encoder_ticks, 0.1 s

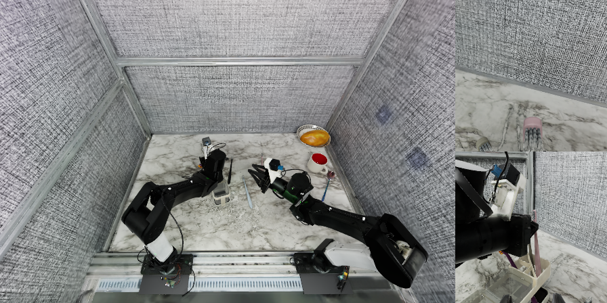R joints 35 72 27 47 -17 1, 289 -41 249, 61 79 5, 79 -61 0, 26. L joints -35 95 53 26 -47 -19, 437 145 205, 96 21 -20, 23 -96 13, 6. Camera -127 57 853, 65 0 -76, -1 -100 -1
2451,2866,2358,2588,1851,2064,26,1654,3132,2654,2342,1516,1829,6

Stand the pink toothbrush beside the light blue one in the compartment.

2445,2886,2359,2601,1846,2063,26,1646,3179,2607,2422,1502,1824,0
